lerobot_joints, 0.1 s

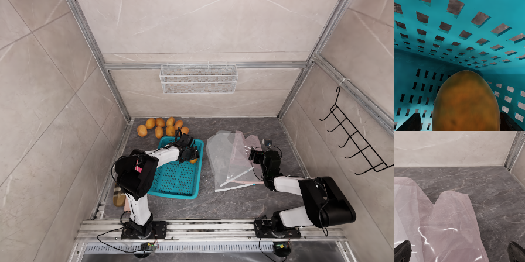R joints 7 82 18 45 14 2, 374 -300 122, 94 -13 -32, -13 -99 5, 92. L joints -28 106 63 -19 2 -40, 377 96 49, 40 -25 -88, 13 -94 33, 75. Camera -128 60 879, 65 0 -76, -1 -100 -1
{"right_j1.pos": 7.2, "right_j2.pos": 82.2, "right_j3.pos": 18.3, "right_j4.pos": 44.9, "right_j5.pos": 14.3, "right_j6.pos": 2.5, "right_grip.pos": 100, "left_j1.pos": -28.0, "left_j2.pos": 105.8, "left_j3.pos": 62.5, "left_j4.pos": -19.0, "left_j5.pos": 1.7, "left_j6.pos": -39.8, "left_grip.pos": 81}

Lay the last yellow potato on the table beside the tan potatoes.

{"right_j1.pos": 7.2, "right_j2.pos": 82.2, "right_j3.pos": 18.3, "right_j4.pos": 44.9, "right_j5.pos": 14.3, "right_j6.pos": 2.5, "right_grip.pos": 100, "left_j1.pos": -28.2, "left_j2.pos": 107.5, "left_j3.pos": 62.8, "left_j4.pos": -16.4, "left_j5.pos": 1.2, "left_j6.pos": -39.9, "left_grip.pos": 82}
